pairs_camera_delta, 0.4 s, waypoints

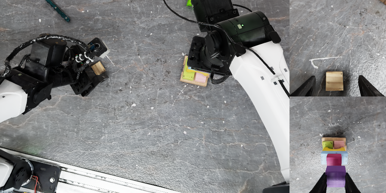R 149 -83 653, 5 3 100, 98 21 -6, 29. L -133 -79 750, 55 -20 81, 54 83 -16, 68. Camera 755, 0 -18 -98

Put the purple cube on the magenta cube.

R: position x=-4 y=-5 z=+7 rotation rx=+0.7 ry=-0.8 rz=+0.0 grip=-29 | L: position x=-4 y=+1 z=+14 rotation rx=+0.1 ry=-0.6 rz=-1.0 grip=+1
